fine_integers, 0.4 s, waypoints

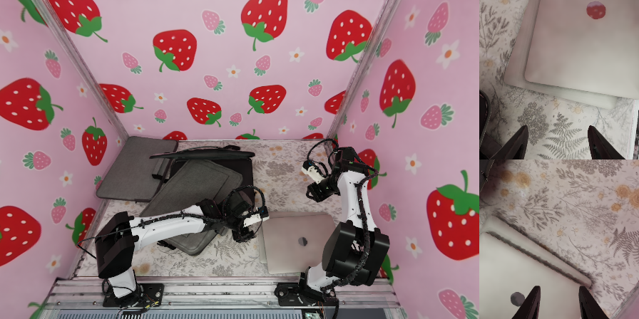R 316 -360 162, 28 24 -93, 53 -85 -6, 41. L 200 -116 103, 10 -54 -84, -98 -21 3, 60. Camera -92 -88 879, 63 1 -78, 0 -100 -2
31608,-35989,16248,-28271,-7915,-5086,4109,19998,-11630,10329,21053,-16813,6032,6046

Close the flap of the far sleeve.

33411,-33567,15944,-26125,-11952,-5060,4226,23705,-6240,20895,23806,-11757,9744,6016
